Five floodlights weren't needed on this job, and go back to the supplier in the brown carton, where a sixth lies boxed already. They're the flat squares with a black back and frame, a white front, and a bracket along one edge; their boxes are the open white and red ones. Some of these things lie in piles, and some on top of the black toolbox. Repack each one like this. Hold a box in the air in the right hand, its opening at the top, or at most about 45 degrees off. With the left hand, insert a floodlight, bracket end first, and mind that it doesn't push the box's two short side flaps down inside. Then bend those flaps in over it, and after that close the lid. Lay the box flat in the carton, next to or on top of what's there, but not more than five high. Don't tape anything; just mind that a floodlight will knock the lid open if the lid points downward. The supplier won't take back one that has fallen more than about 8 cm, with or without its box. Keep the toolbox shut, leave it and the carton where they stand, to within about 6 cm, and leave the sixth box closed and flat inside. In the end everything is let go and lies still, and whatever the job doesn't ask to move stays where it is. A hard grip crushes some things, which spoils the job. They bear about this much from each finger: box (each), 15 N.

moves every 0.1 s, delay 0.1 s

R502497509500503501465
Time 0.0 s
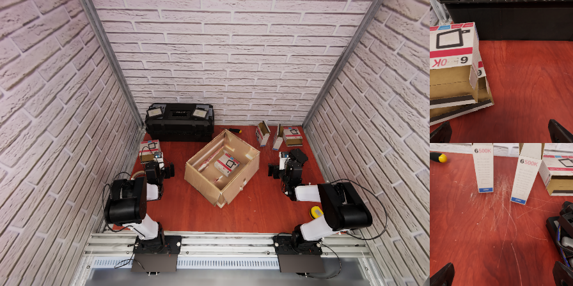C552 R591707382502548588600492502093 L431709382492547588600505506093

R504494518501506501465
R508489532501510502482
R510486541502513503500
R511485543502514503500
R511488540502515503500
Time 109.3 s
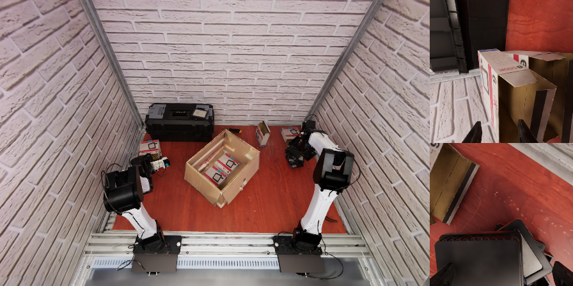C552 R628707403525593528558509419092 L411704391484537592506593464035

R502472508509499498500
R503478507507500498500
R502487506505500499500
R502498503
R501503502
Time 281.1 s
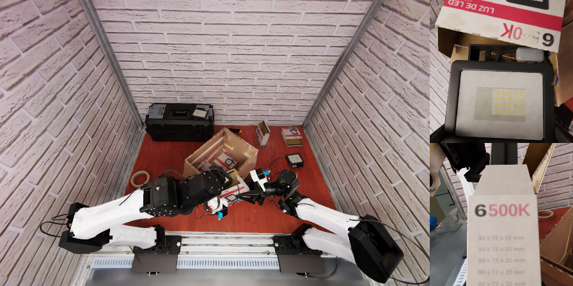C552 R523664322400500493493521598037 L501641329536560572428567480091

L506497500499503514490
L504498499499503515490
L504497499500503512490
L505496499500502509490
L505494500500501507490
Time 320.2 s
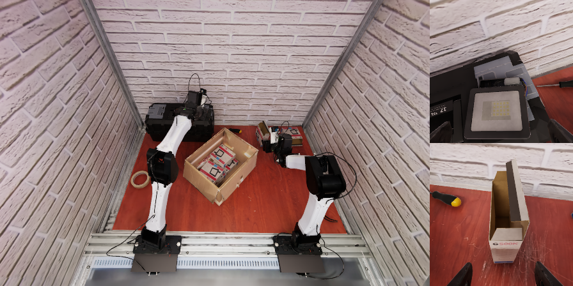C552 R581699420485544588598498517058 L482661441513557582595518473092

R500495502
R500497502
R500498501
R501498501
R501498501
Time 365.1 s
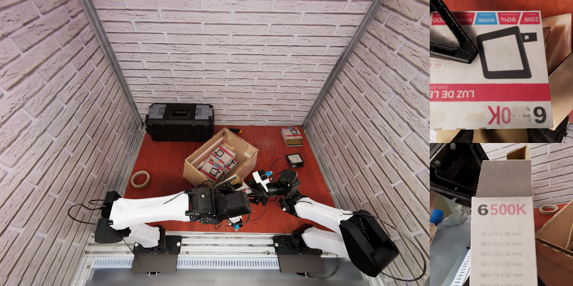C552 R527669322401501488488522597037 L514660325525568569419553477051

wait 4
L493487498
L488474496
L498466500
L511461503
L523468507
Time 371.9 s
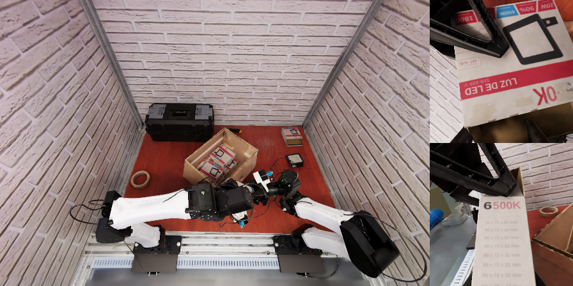C552 R528668322401500488488520597037 L517655326529567568424560474051

R500504501498501499500 L502492501501499494500
R500504501 L502492501501500495500
R500505501497501499500 L502493501501500496500
R500505501497501499500 L502493501501500496500
R500505501497501498500 L502493501501500497500
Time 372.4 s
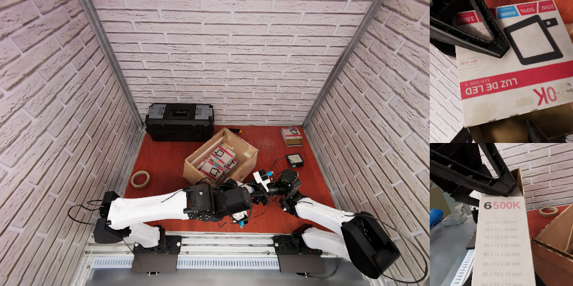C552 R528668322401500488488519597037 L517655326531566568425561474051

R500505501497501498500 L502494501
R500505501497500498500 L503495501
R500505501497500499500 L503495501
R500504501 L503495502
R499504500 L502496501
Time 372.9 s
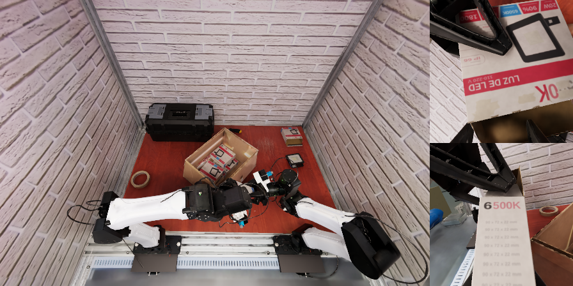C552 R528669322401501488488520597037 L517654326532566568426562474051

R500503500 L502496501
R500502500 L501496501
L501497501
L501497501
L501497501
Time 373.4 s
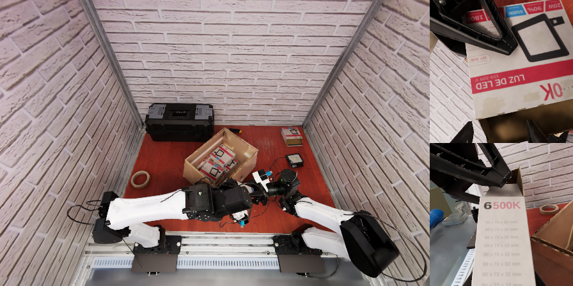C552 R527669322401501488488522597037 L517654326532565568427563475051

L500498501
hold
hold
R500502499
R500502499
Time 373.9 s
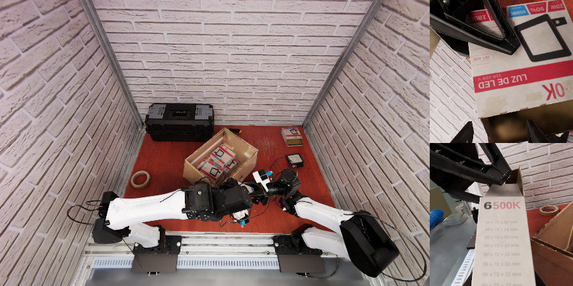C552 R527669322401501488488521597037 L517653326533565569427563475051

R500502499 L494495498
L489490496
L480491492
L472494489
L468512486
L468530487499498503500
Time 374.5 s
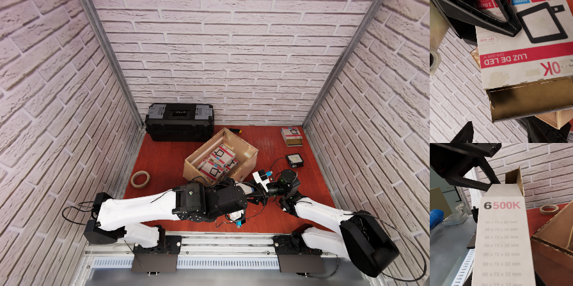C552 R527669322401501488488522597037 L511650323536563569429567477051

L469546488499498505500
L473547489499498504500
L475543489
L477539490
L481537491499498498500
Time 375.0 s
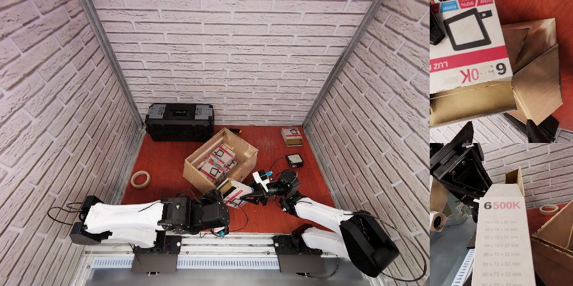C552 R527669322401501488488522597037 L500665318533565569425562477051

L485537493499497498500
L491535495499497498500
L495534497499497498500
L503528500
L510522503
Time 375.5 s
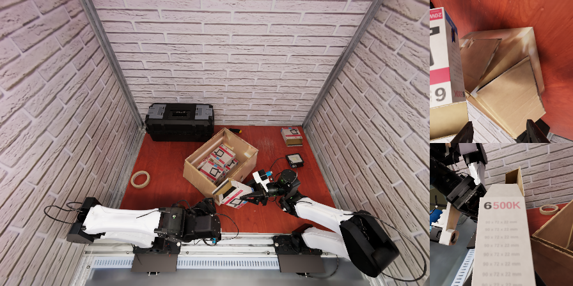C552 R527669322401501488488522597037 L496677316532565569426563476051

L515516505
L517516505
L512511505
L509506503
L504501502
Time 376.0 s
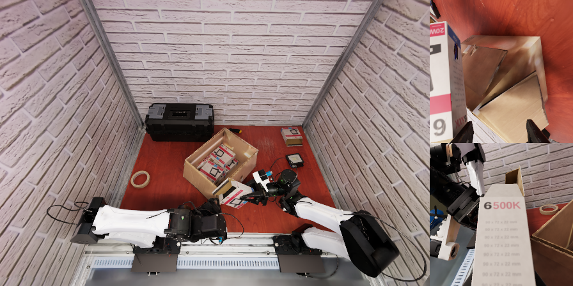C552 R527669322401501488489522597037 L501680318533564570428564475051

L503496502
L502491502
L502488502
L502486503
L502484503
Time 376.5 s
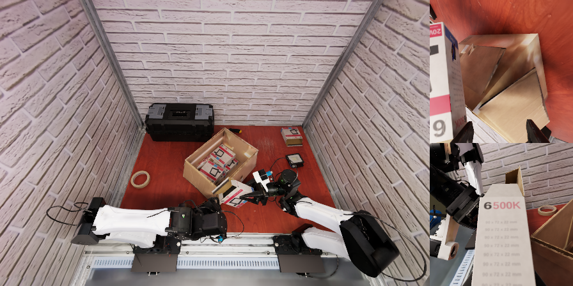C552 R527669323401501489489521597037 L501678318531566569425561475051

L503483504
L504481504500500496500
L504481504500500496500
L502483503
L499492502
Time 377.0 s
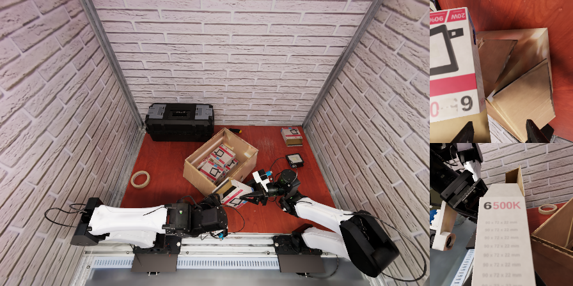C552 R527669322401501488489523597037 L502671320533564570428565475051

L497499500
L496503499
L496504499
L496504499
L496504499
L497503499
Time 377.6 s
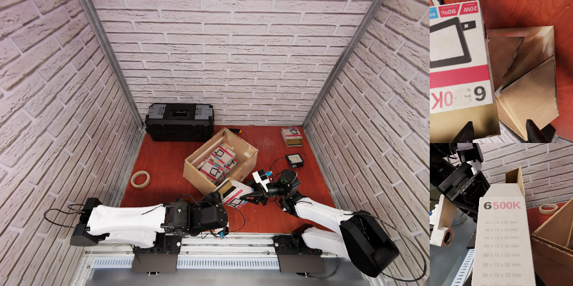C552 R527669322401501488489523597037 L502670320533564570428565476051

L498503499
L499502499
hold
hold
hold
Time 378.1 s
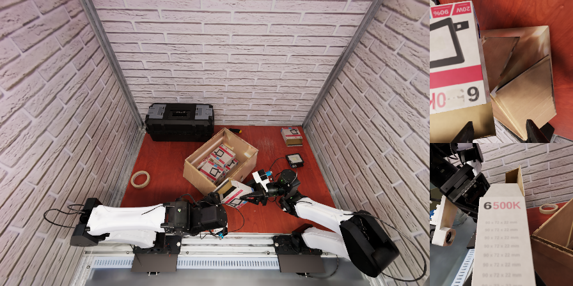C552 R527669322401501488489523597037 L501671320533565569427563475051

hold
L494506496
L488513492
L484521490
L483528489
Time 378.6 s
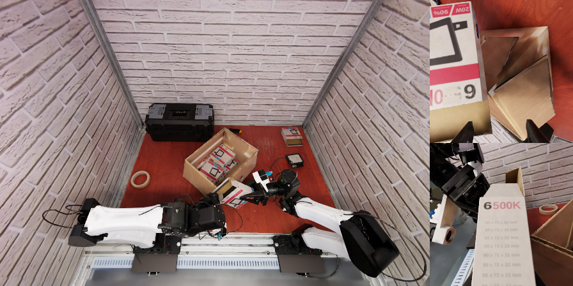C552 R527669322401501488489522597037 L499673318534565568428564475051

L493527494
L503524498502497501500
L506515502502497500500
L510514502502498498500
L511512502502498498500
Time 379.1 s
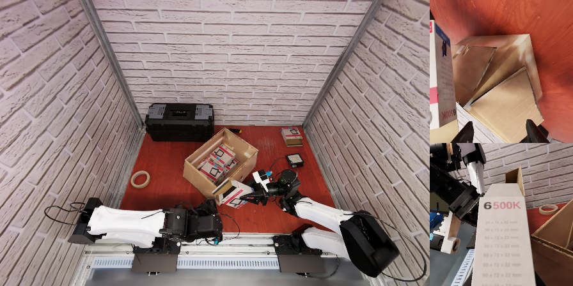C552 R527669322401501488489522597037 L498680317533566568426562475051

L511514502502498498500
L508511502
L506510502
L506509502
L507511503
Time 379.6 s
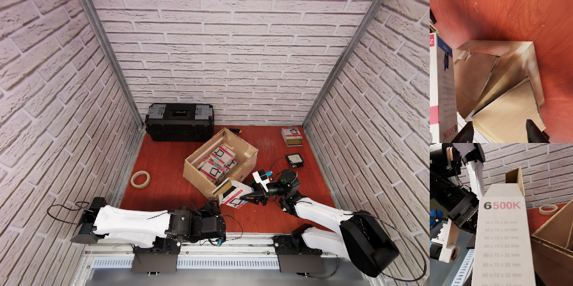C552 R527669322401501488489522597037 L501682317534566568427563475051

L507512503
L507512502
L505509502
L502508502
L500506502
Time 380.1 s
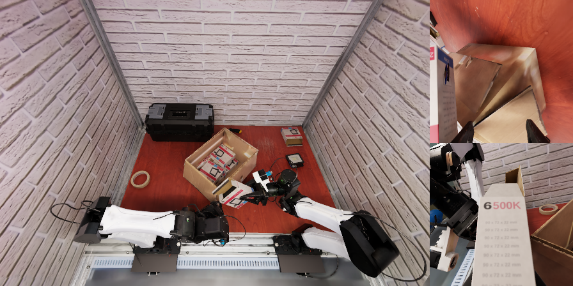C552 R527669322401501488489522597037 L504684317534565568427564475051

L499506502
L498507502
L498507502
L499505501
L500502501
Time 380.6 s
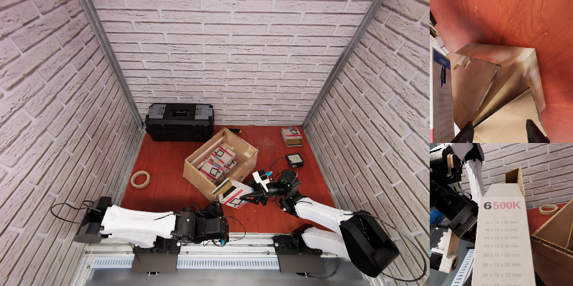C552 R527669322401501488489522597037 L503686317533565569427563475051

hold
hold
hold
hold
L502498500
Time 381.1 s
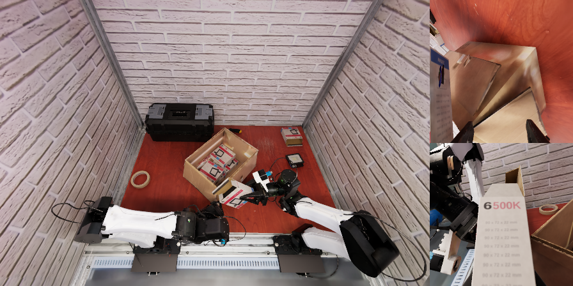C552 R527669322401501488489522597037 L504686317533564569427564475051

L504495501
L506492502
L507488503
L506483503
L503483503
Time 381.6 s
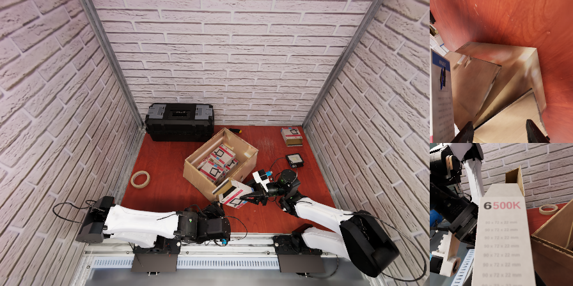C552 R527669322401501488489522597037 L505685318532564570427564474051

L502483502
L502481502
L502479502
L503478503
L504477503500502497500
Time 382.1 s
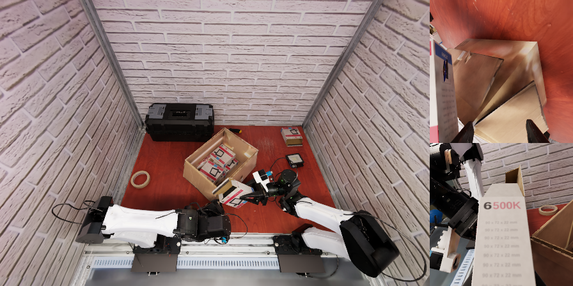C552 R527669322401501488489521597037 L503683319530565570425561474051

L504476503500502497500
L505475502500502496500
L505473503500501495500
R500502500 L506474503500501494500
R500502500 L506476503501500493500
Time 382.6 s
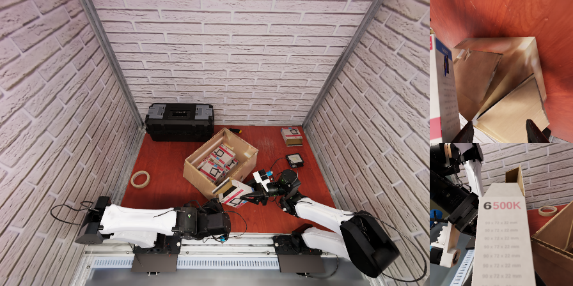C552 R527669322401500488489520597037 L502681319528567568423558474051

R500502500 L507477503501500493500
R500502500 L507478503501500493500
R500502500 L508478503501500493500
R500502500 L508479503501500492500
R500502500 L508481503502500492500
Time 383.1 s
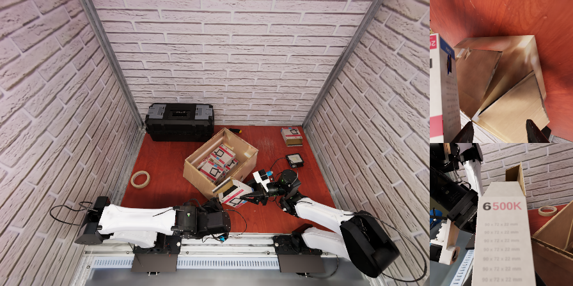C552 R528669322401501489489521597037 L502678319529567568424559474050

L508485502502500493500
L507492501501500496500
L506496501
L506497501
L506498500
